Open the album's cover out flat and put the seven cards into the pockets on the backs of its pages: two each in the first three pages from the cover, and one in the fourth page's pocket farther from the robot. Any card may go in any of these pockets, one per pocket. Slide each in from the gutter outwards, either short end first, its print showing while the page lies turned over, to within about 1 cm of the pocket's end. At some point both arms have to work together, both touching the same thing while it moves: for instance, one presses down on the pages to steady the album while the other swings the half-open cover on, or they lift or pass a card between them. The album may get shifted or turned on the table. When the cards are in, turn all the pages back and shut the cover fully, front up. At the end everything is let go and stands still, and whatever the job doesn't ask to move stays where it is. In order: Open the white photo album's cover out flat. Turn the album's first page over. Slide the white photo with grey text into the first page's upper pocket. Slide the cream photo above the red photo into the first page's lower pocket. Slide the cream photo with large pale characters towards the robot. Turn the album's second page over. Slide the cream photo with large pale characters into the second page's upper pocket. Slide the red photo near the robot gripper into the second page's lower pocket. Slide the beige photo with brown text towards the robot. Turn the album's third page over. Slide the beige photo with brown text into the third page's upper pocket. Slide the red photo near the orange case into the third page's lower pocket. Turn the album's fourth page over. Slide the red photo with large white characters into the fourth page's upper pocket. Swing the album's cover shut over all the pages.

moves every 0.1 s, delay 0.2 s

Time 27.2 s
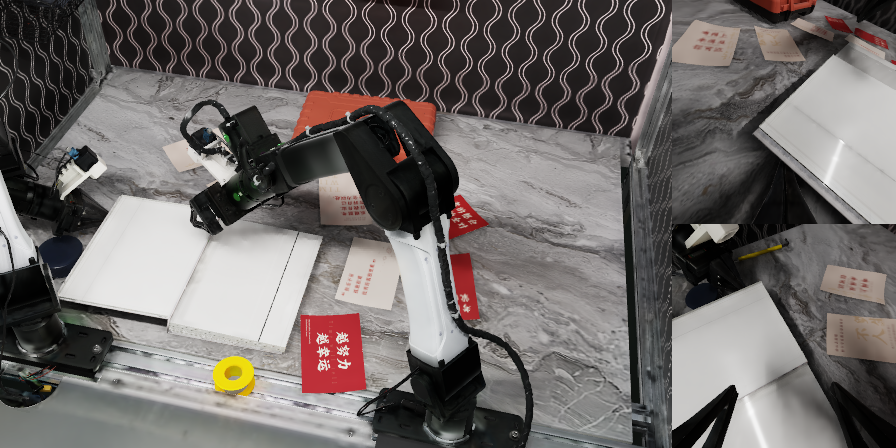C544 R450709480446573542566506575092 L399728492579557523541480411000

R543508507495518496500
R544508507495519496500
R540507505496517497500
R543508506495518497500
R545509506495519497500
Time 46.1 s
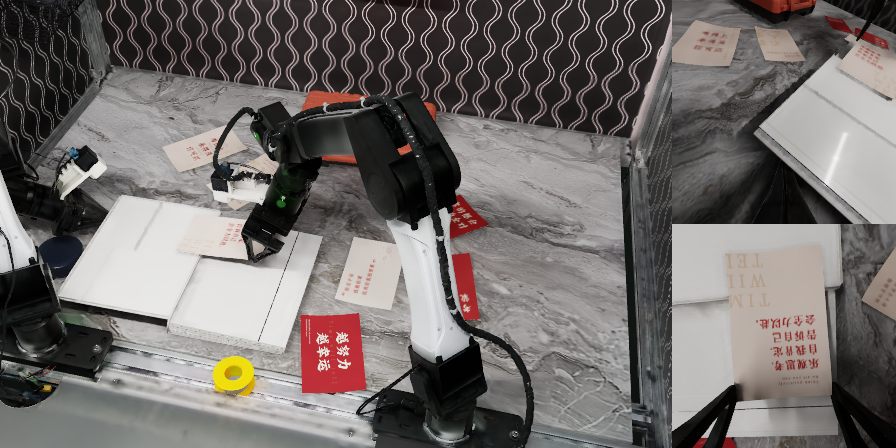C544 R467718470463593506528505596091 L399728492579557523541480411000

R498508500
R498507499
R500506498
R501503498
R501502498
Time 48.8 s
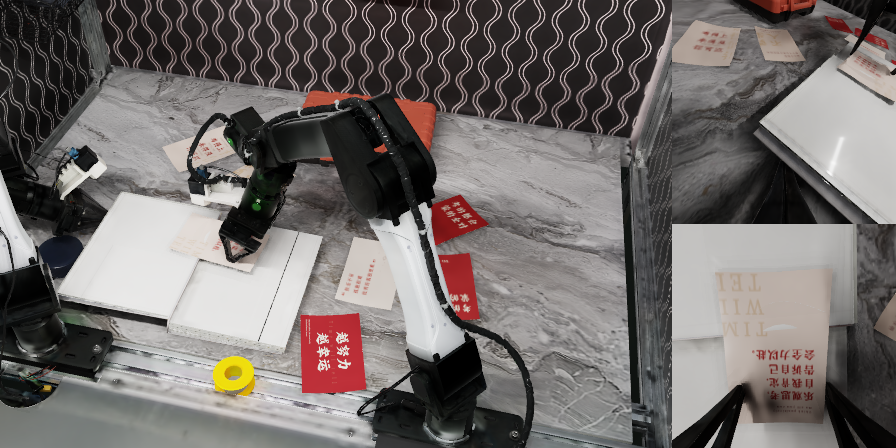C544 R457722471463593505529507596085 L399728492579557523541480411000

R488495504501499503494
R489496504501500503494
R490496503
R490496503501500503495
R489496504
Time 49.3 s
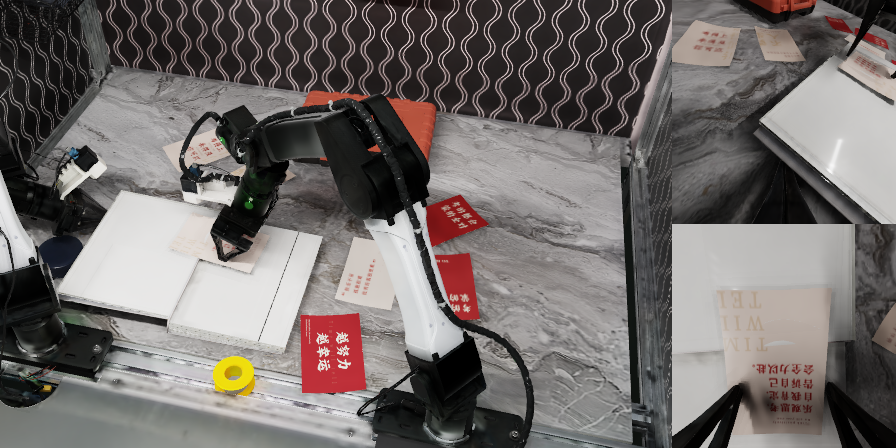C544 R454722472462592505528506596082 L399728492579557523541480411000

R489495504
R488495504
R488495504
R490495503
R490496503
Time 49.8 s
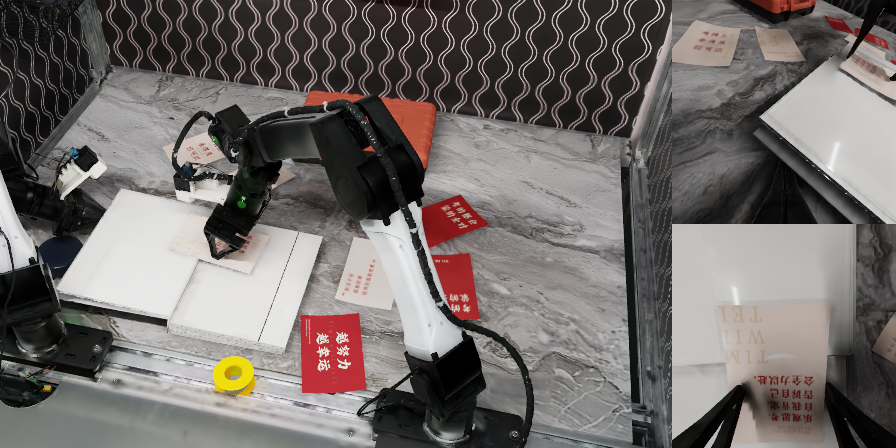C544 R450721473461592506528506596080 L399728492579557523541480411000

R491496503
R491496503
R491497503
R491497503
R492497503
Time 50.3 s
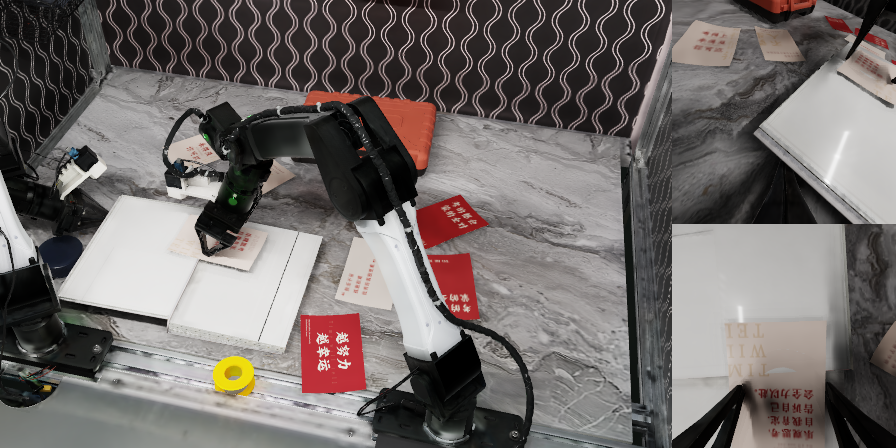C544 R447721474460592506528506596080 L399728492579557523541480411000

R492497503
R492497503
R492498503
R492498503
R491497503
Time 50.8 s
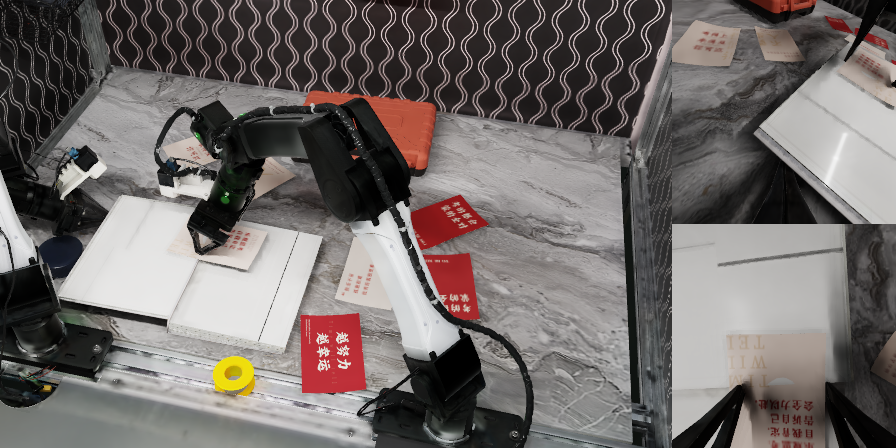C544 R444720475460592506528506596080 L399728492579557523541480411000

R492498503
R491498504
R490499503
R491499503
R493499502
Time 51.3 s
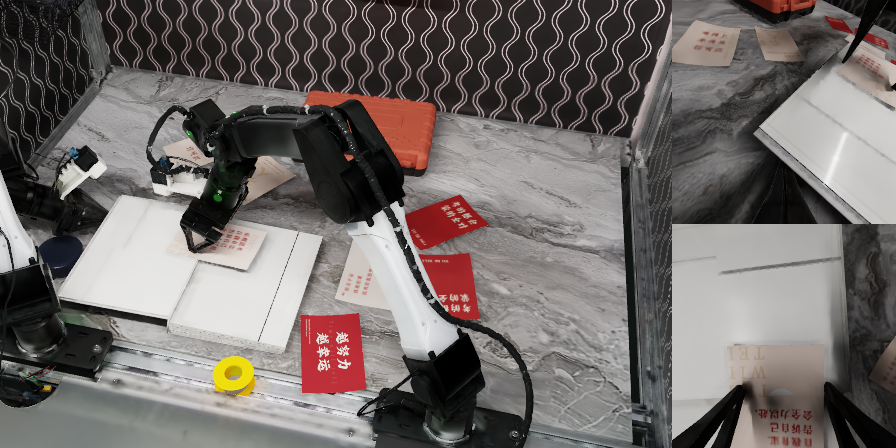C544 R441720476461592506528506596080 L399728492579557523541480411000

R495500501
R497500500
R498500500
R498500500
R498500500
R498500500
hold
R498500500
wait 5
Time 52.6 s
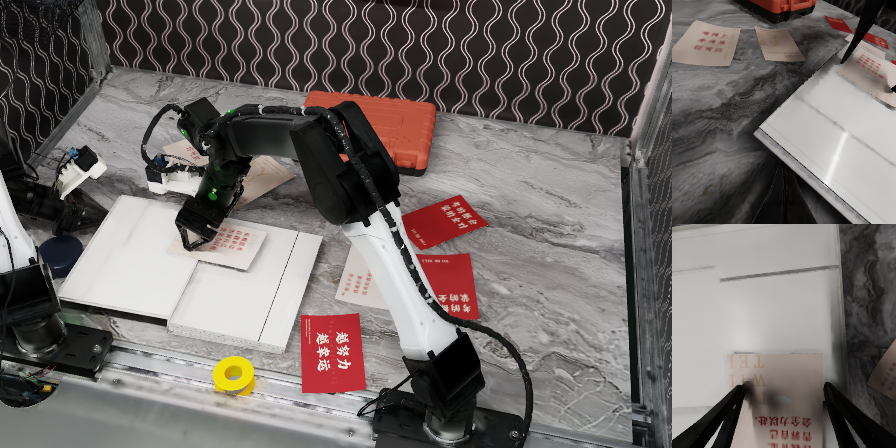C544 R440720476460591507528505596080 L399728492579557523541480411000

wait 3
R500496500
R500491500
R503486499
R506482498
R516484494501499499500
R524484492
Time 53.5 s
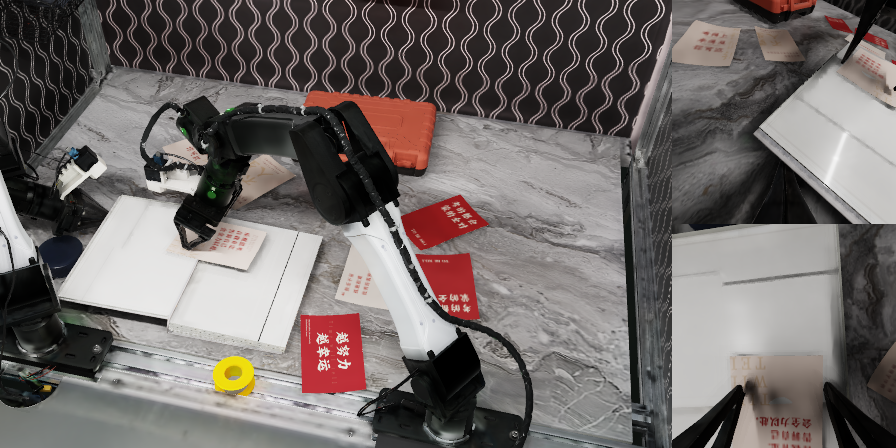C544 R439719476460592505528507596080 L399728492579557523541480411000

R533484489502498499500
R536483489503498499500
R537484492504498499500
R536484494505498500500
R534484494506497501500
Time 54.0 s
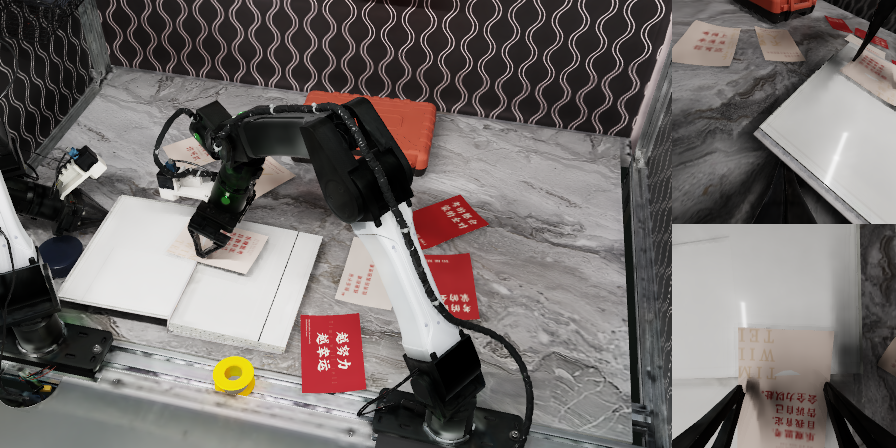C544 R448719471463593503527508596080 L399728492579557523541480411000

R533484494506497501500
R532484495506497501500
R529484496506497502500
R522484499506497502500
R518486500506498502500
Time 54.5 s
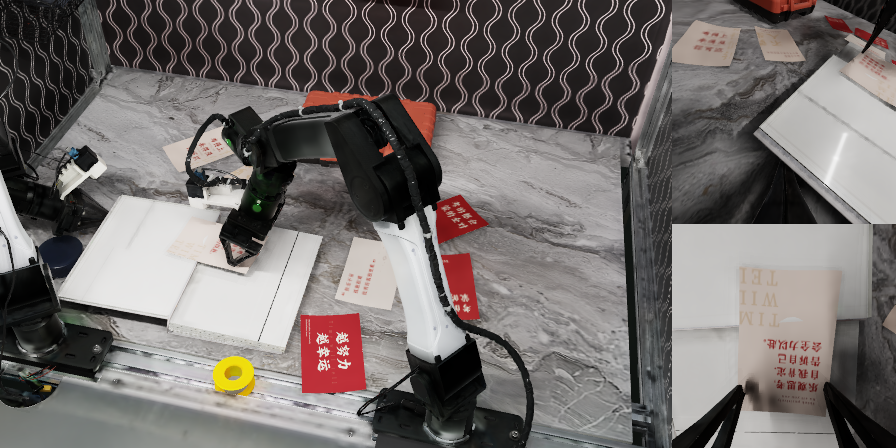C544 R461719466464593503525507597080 L399728492579557523541480411000

R515487501506498502500
R515488499505498502500
R513487501505499502500
R512487501505499502500
R512488501505499502500
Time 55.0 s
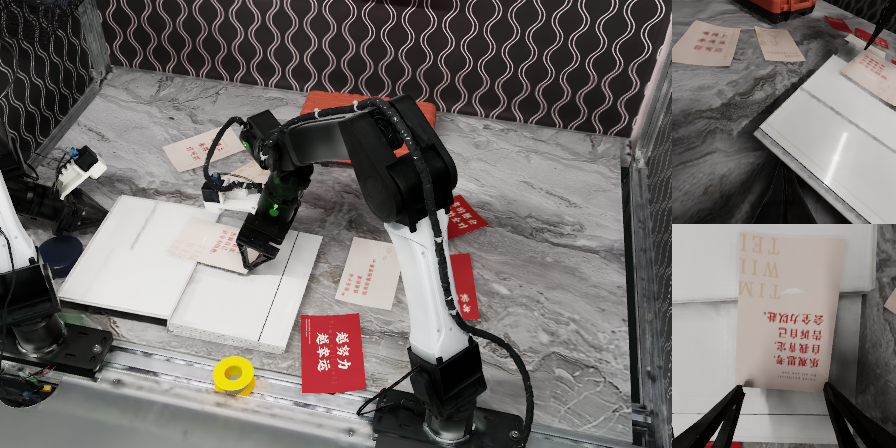C544 R466719465464593503524505597079 L399728492579557523541480411000

R513489500504499502500
R513489500504499502500
R511488501504500502500
R508487501504499502500
R506486502504499502500
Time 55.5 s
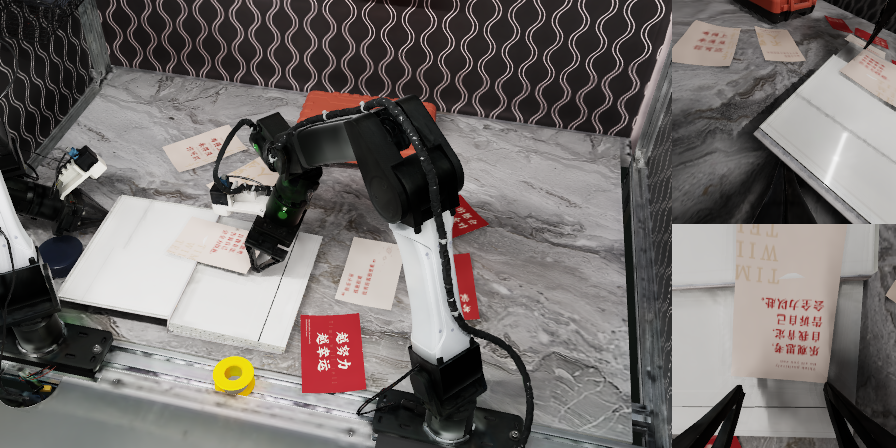C544 R469720465464593504523505597079 L399728492579557523541480411000

R505486502504499502500
R505486502504500502500
R505486502504500502500
R504488502504500502500
R503493501
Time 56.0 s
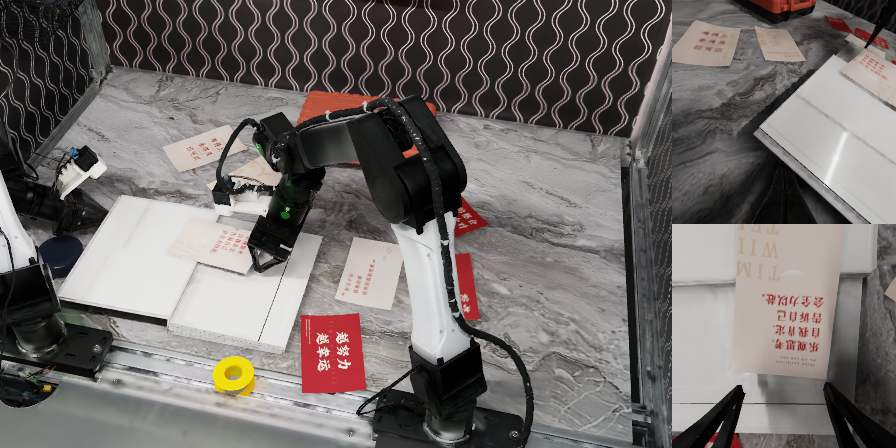C544 R469719465463593505523504597079 L399728492579557523541480411000

hold
R501502499
hold
hold
hold
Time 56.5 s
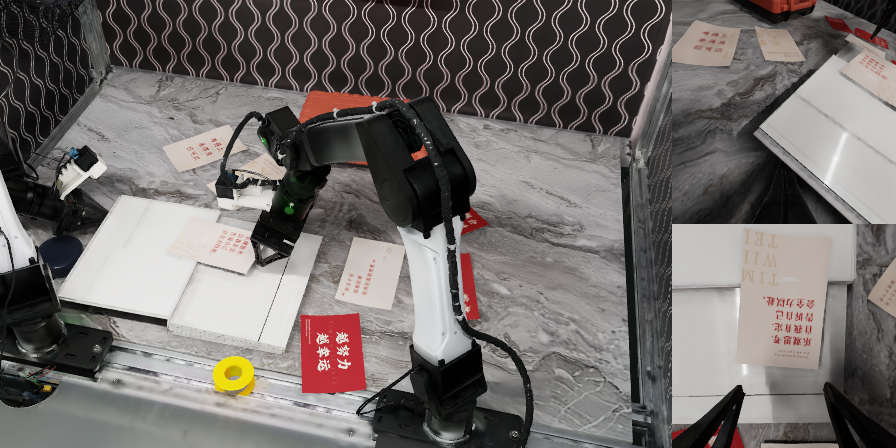C544 R470716465462592507523502597079 L399728492579557523541480411000

R493501502499501499495
R486501504499502498495
R474501507499504496494
R465503510498505494494
R462506509497507492494
R465508508496508491494
R470508507496509491494
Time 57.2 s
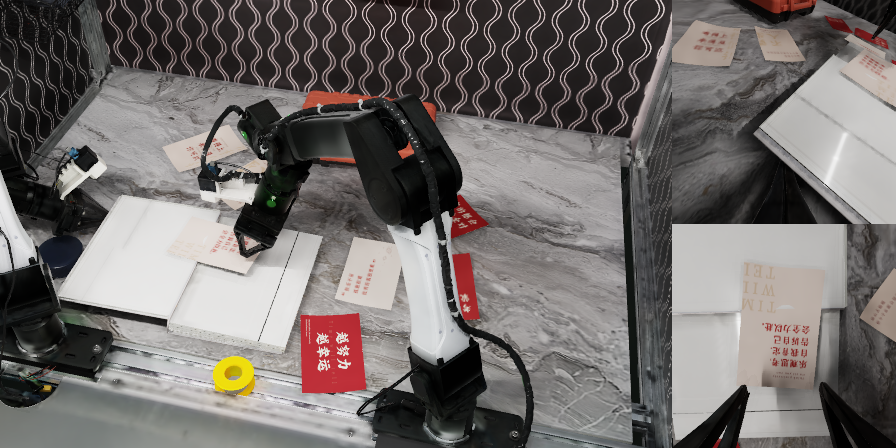C544 R459715468462592508524501597069 L399728492579557523541480411000

R474508506496509491494
R481509503497508492494
R486511502497507493494
R490512501497505493500
R490512502498504494500
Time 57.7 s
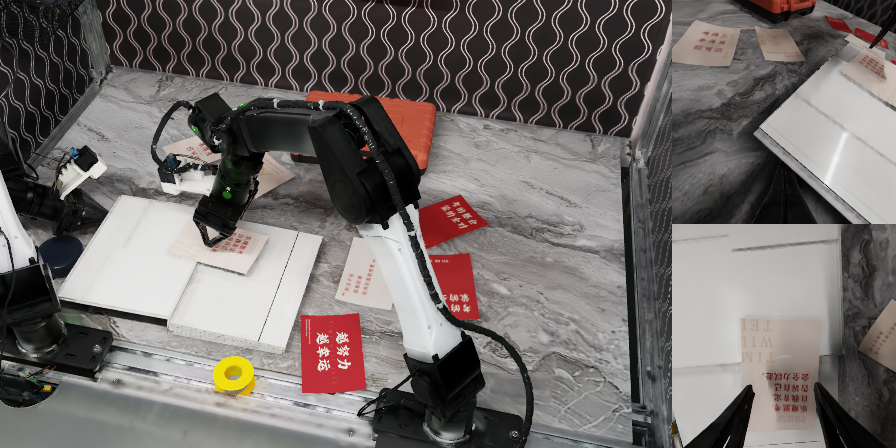C544 R447714471467594509530501595058 L399728492579557523541480411000

R492512501498503495500
R493511500498503495500
R493511500499502496500
R491511502499502496500
R491512501499502496500
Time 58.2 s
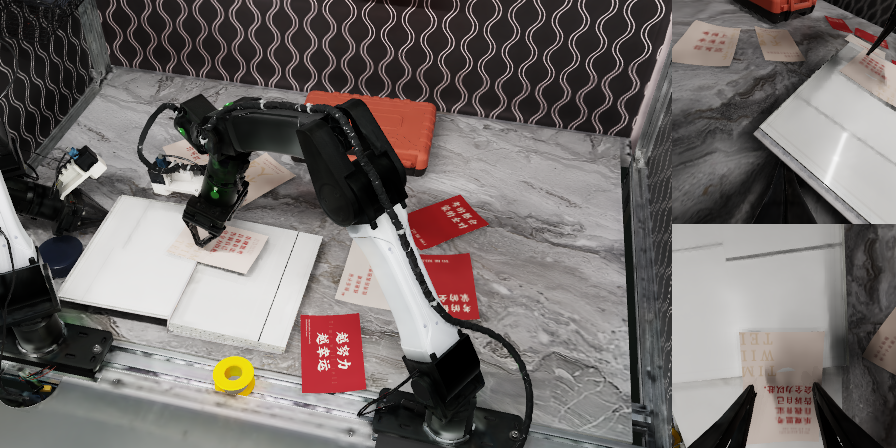C544 R444716472470595508532502595057 L399728492579557523541480411000

R491511502499502497500
R495510500499502496500
R498509499499502496500
R498509499500501497500
R499509499500501497500
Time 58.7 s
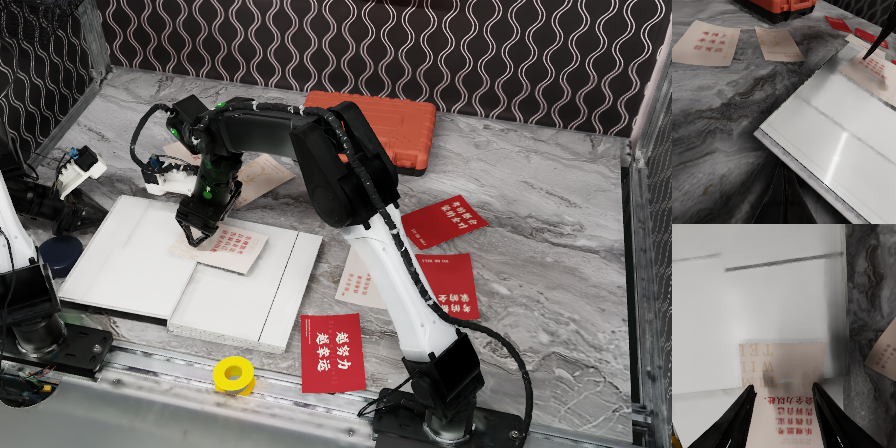C544 R442716473470595508532502595057 L399728492579557523541480411000

R499510499500501497500
R499509499499501497500
R499507500
R500502501
R500498501
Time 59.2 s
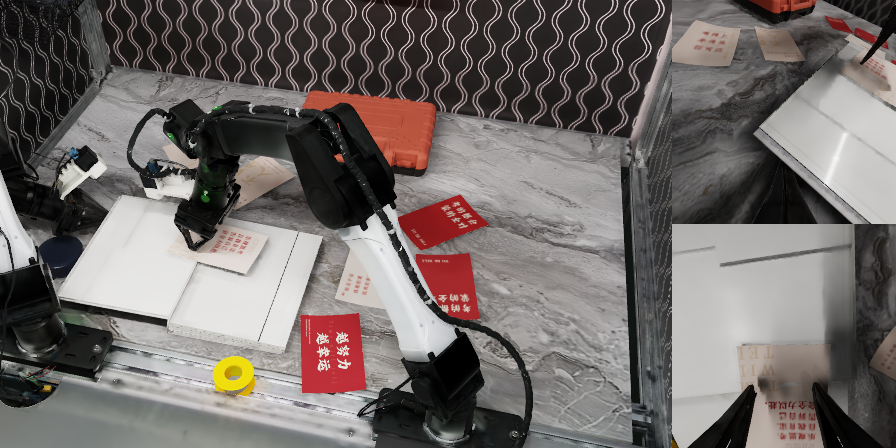C544 R441719472473596507533502594057 L399728492579557523541480411000

R500497501
R500497500
R500498500
hold
hold
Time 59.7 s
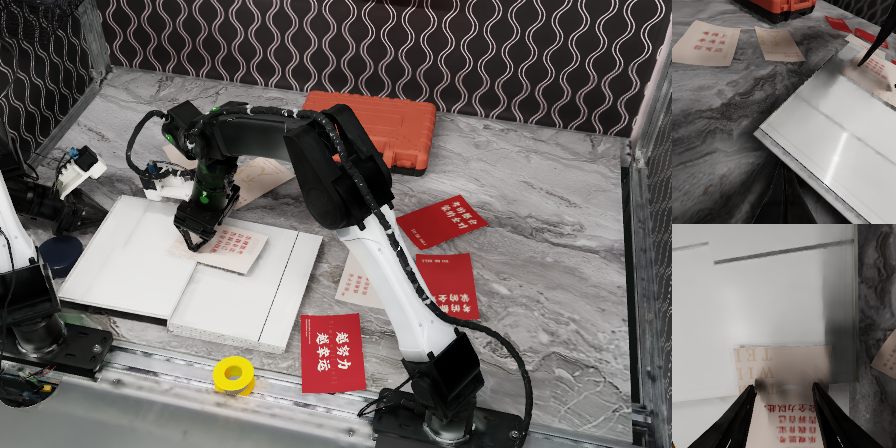C544 R441719473473596508533502594057 L399728492579557523541480411000

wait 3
R500500500
R499502501
R499504501
R499505501
R499507501
R500509501
R500510500
R501512499
R502514500499499499500
R502514501499497499500
R502515502499496499500
R502516503499494499500
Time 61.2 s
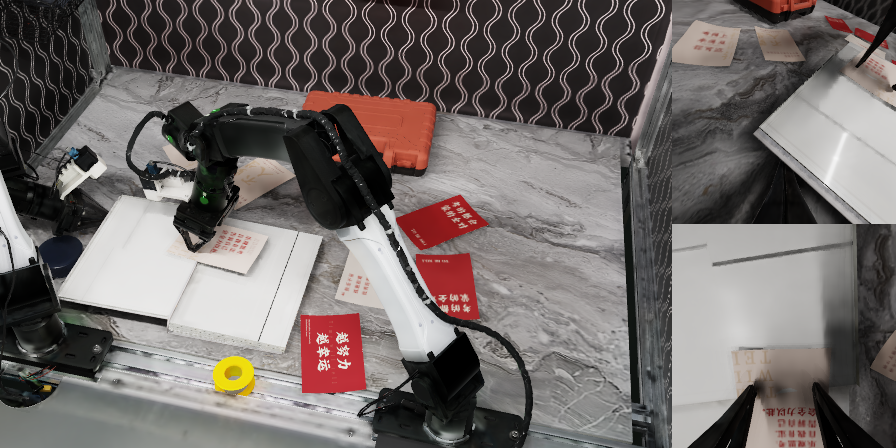C544 R441719473472596508533501594057 L399728492579557523541480411000

R502516504499494500500
R501515504499493500500
R502515505499493500500
R503516505498493499500
R503516505498493499500
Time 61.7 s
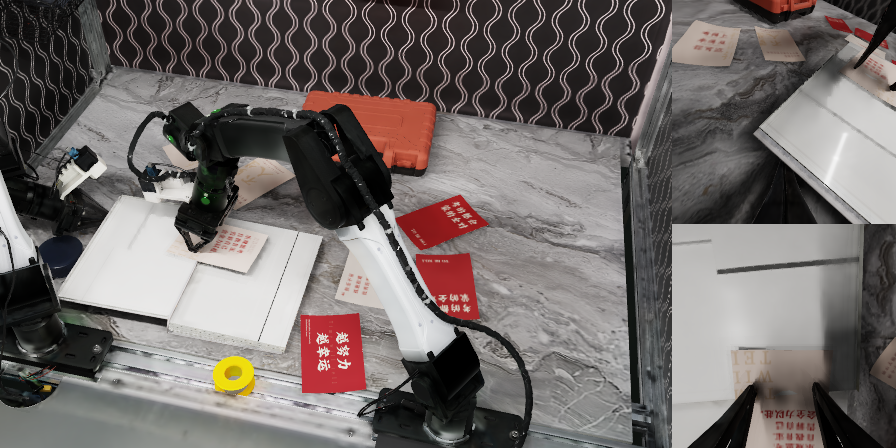C544 R441720474471595508527500596057 L399728492579557523541480411000

R504516505498494498500
R506516503498495498500
R506517501498497497500
R506517500497498497500
R506517500497499497500
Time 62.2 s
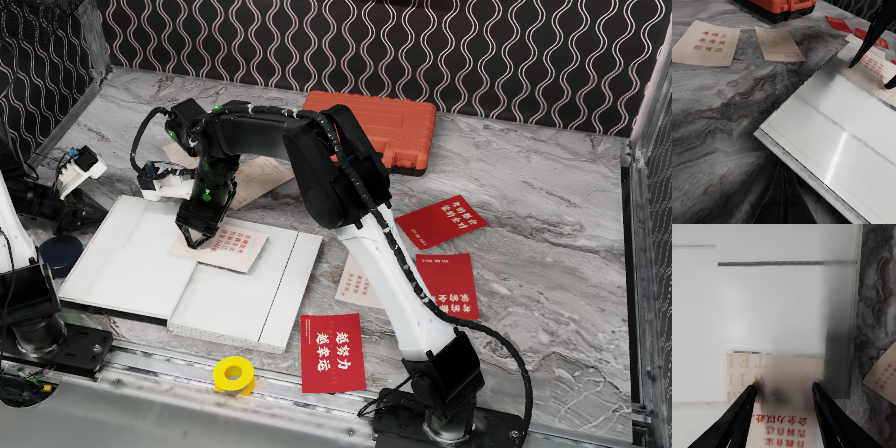C544 R440720475469595507521500598057 L399728492579557523541480411000

R500500500500500500500
hold
hold
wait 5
R501497500500500500461
R502493500500500500461
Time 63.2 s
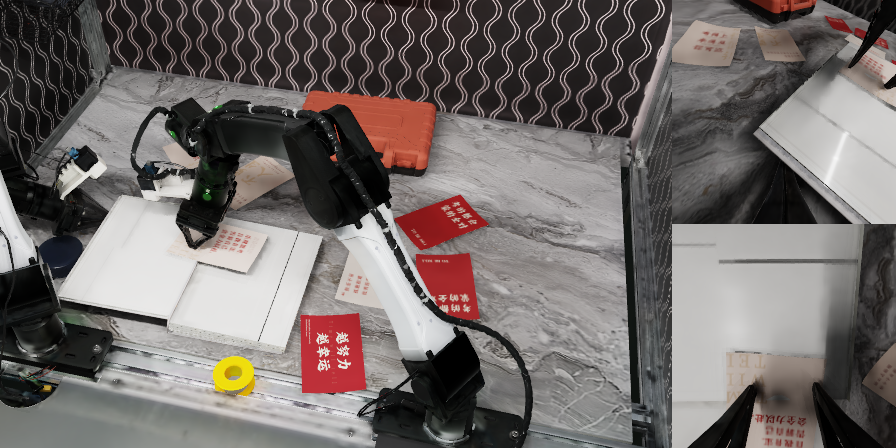C544 R440720475469595506521500598057 L399728492579557523541480411000

R503490497500501499479
R504486495
R504486489500505499500
R506487483499508498500
R507487478499510497500
